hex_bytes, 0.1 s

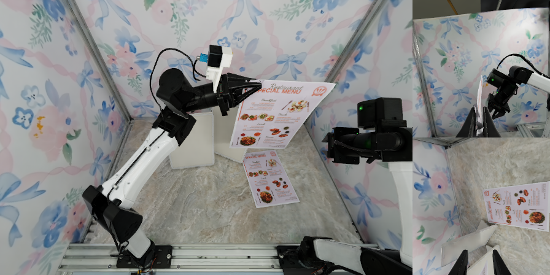R 398 449 326, 5 83 56, -7 56 -82, 29. L 117 233 348, 96 -29 -2, 0 10 -99, 8. Camera 797, 0 78 63, 100 0 0

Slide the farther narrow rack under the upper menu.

7F27FB8058087FA7F1ADD88180477C8327E37C4FFF
